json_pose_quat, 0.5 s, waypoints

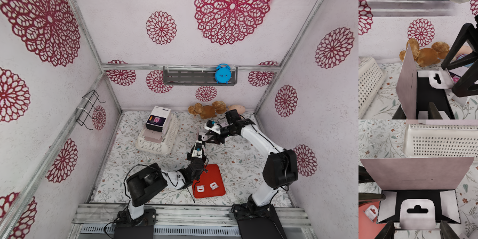R 359 -111 197, 15 73 -66, 97 -22 -3, 50. L 315 -42 186, 97 -23 -6, -23 -97 -1, 24. Camera -119 87 937, 65 -3 -76, -5 -100 0
{"right": {"position": [0.359, -0.111, 0.197], "rotation": [0.267, -0.718, -0.562, -0.312], "gripper": 0.050}, "left": {"position": [0.315, -0.042, 0.186], "rotation": [0.075, 0.723, -0.089, 0.681], "gripper": 0.024}}

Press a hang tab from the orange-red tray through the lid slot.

{"right": {"position": [0.362, -0.109, 0.200], "rotation": [0.266, -0.713, -0.564, -0.321], "gripper": 0.044}, "left": {"position": [0.313, -0.036, 0.189], "rotation": [0.072, 0.724, -0.086, 0.681]}}
